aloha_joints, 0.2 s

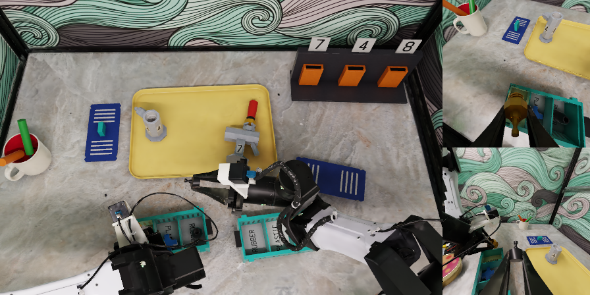R joints 37 97 36 62 -46 -5, 254 42 213, 11 99 1, 99 -11 11, 19. L joints -68 76 44 -61 -44 -95, 178 175 113, 64 29 -71, 42 -91 1, 33. Camera 3 2 901, 43 -1 -90, 0 -100 0
[-1.183, 1.324, 0.768, -1.070, -0.772, -1.650, 0.36, 0.647, 1.684, 0.627, 1.074, -0.809, -0.081, 0.20]

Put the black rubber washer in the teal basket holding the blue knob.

[-1.215, 1.369, 0.755, -1.062, -0.858, -1.697, 0.00, 0.647, 1.684, 0.627, 1.074, -0.809, -0.081, 0.00]
